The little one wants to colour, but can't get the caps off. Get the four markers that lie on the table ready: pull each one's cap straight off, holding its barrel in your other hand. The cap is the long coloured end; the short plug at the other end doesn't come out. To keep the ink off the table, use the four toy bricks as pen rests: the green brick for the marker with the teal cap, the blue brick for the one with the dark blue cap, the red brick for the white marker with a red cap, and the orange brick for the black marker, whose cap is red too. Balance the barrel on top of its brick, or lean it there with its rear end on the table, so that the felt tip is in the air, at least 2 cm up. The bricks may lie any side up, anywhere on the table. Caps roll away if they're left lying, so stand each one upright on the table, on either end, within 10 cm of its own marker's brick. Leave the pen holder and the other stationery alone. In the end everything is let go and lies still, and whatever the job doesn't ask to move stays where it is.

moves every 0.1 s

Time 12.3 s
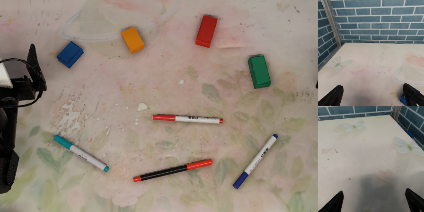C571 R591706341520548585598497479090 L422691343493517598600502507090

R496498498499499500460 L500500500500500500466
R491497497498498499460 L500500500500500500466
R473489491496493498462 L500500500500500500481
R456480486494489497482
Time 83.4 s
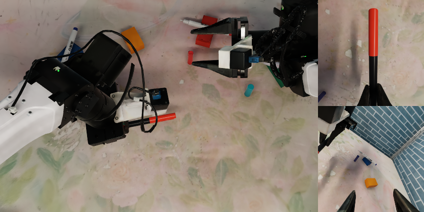C571 R509685338401513505496439579055 L476700309529596503515499401010

L482471564499526486490
L502485565498527485490
L515493564498527484490
R495501502 L525497552498524485490
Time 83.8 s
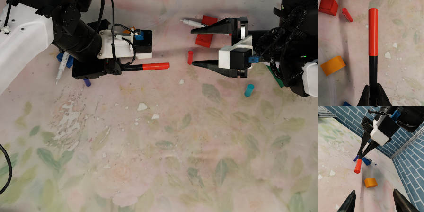C571 R509685338401513506496439579055 L476697336541591497494500400010

R491503503 L528498543497520487490
R481506504 L519497522496514490490
R474505506 L510497509496509493490
R475502508 L501497496495505496490
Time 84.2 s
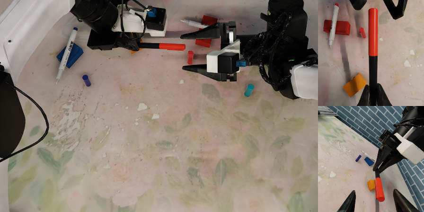C571 R504690338401514504495440579055 L483697345548587491479502402010

R479497511 L499496495495502497490
R489493511 L498497498496500497490
R495491509 L498498499496500498490
R498492507 L498499499497499498490
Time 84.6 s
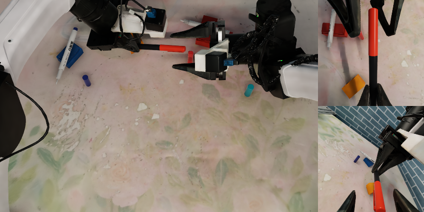C571 R500691339401514505495439579055 L484697345548587490477501403010

R498492506 L497499500497499498490
R498492505 L498499499497499499490
R498493505
R498494504
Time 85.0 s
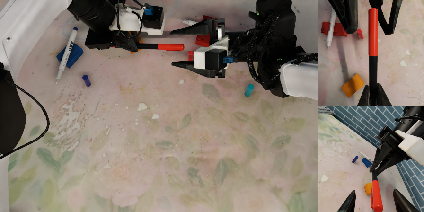C571 R500689340401513505496438579055 L483697345549586488478499402010

R499496502
hold
hold
hold
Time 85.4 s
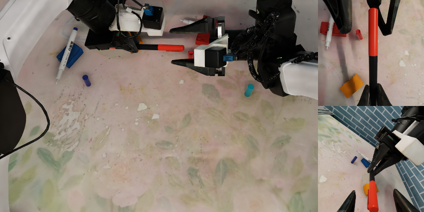C571 R500689341401513506496439579055 L483697344549586487478498403010

R499499498
R499499496
R499499496500500500460
R500499497500500500460
R501499497500500500463
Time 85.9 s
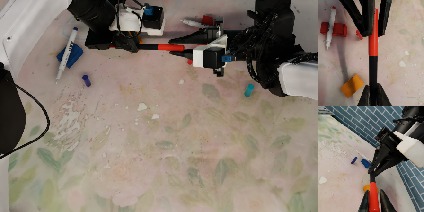C571 R499689341401513505496439579014 L483696344549586487478498402010

R501500497500500500483
R501500498501500500489
R501499498501500500490
R501499498501500500490
R503498498 L492505503501499503490
R505496498501500501490 L484509504501498507490
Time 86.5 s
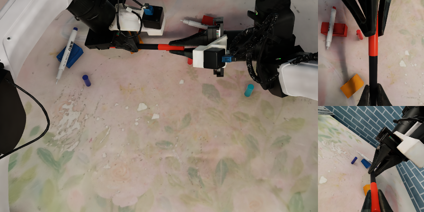C571 R499689340401513505496438579011 L483696345549586487478498403010

R506494499502499501490 L475514506501497511490
R508491499 L466519508501495516490
R513489498 L468519508501495515490
R517487496502498502490 L468518508501495514490
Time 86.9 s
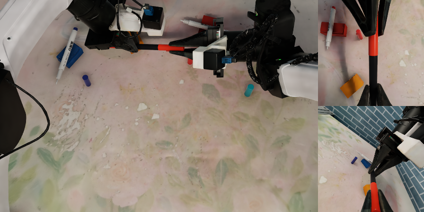C571 R499689340401513506496438578011 L483696344549586487478498403010

R526484494 L468518508501496514490
R534482492 L468518508501495514490
R532483492500499500490 L467519513501493516490
R526485493500499499490 L467520518501490518490
